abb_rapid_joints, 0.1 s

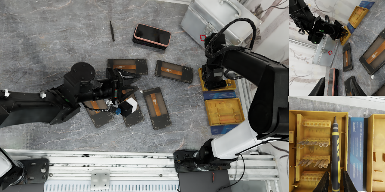R joints -5 99 56 -43 24 81, 289 -394 31, 1 -42 -91, -100 -7 2, 22. L joints -46 99 34 52 27 71, 246 -66 135, 26 -94 -21, -46 7 -88, 42. Camera -8 10 707, 34 -17 -93, -6 -99 15
T_ROB_R: MoveAbsJ [-4.7,99.5,55.7,-42.7,24.1,80.6], vmax, fine, tool0;
T_ROB_R: g_MoveTo 22.4;
T_ROB_L: MoveAbsJ [-45.9,98.9,34.3,51.7,26.5,70.8], vmax, fine, tool0;
T_ROB_L: g_MoveTo 42.4;

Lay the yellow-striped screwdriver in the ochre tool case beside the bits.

T_ROB_R: MoveAbsJ [-4.9,100.3,55.3,-40.8,24.0,80.9], vmax, fine, tool0;
T_ROB_R: g_MoveTo 21.2;
T_ROB_L: g_MoveTo 42.3;
